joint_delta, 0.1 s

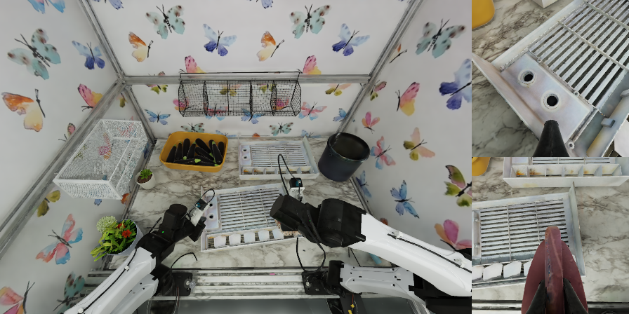R joints 64 69 73 -78 30 58, 175 -136 232, 55 1 -83, 2 -100 0, 17. L joints -24 45 16 -15 11 11, 213 175 71, 56 -46 -69, -63 -77 0, 0. Camera -53 42 802, 63 0 -77, -1 -100 0

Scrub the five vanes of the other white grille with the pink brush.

R388470520517461380483 L502503500485498503500
